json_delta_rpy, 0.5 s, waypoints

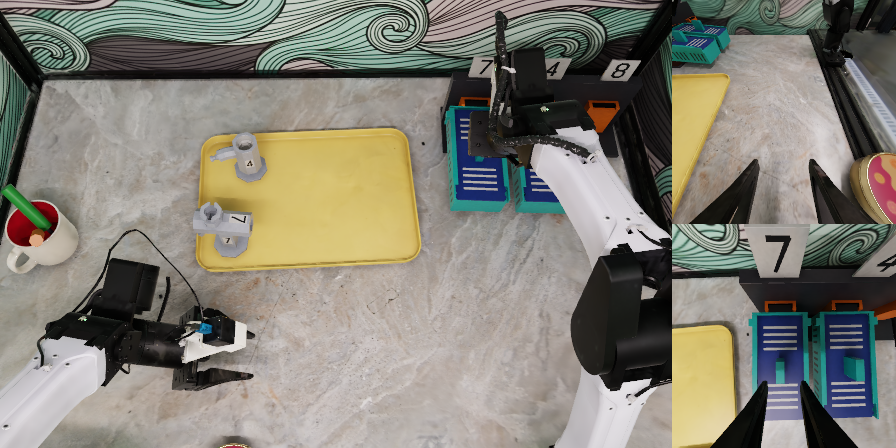R 517 -249 138, 53 -3 -85, -4 -100 2, 35. L 182 126 98, 0 -86 -52, -100 0 1, 54. Camera 3 2 901, 43 -1 -90, 0 -100 0

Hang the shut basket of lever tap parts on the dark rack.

{"right": {"position": {"x": -5.0, "y": 0.8, "z": 13.3}, "rotation": {"roll": 0.4, "pitch": -0.8, "yaw": 0.0}}, "left": {"position": {"x": -0.3, "y": -0.2, "z": 0.3}, "grip": 0.59}}
